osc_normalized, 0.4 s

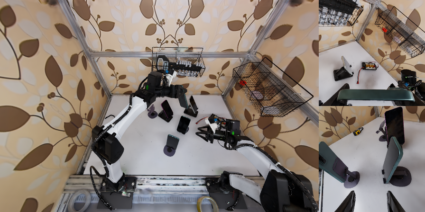R 266 -181 154, 39 85 -35, 81 -50 -31, 44. L 414 -53 366, 36 -89 -27, -71 -45 54, 71. Camera -58 64 798, 64 1 -77, 1 -100 0

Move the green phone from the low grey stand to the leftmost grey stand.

[0.000, 0.001, 0.001, 0.000, 0.001, 0.000, 0.03, 0.000, 0.000, 0.000, 0.000, 0.000, 0.000, -0.21]
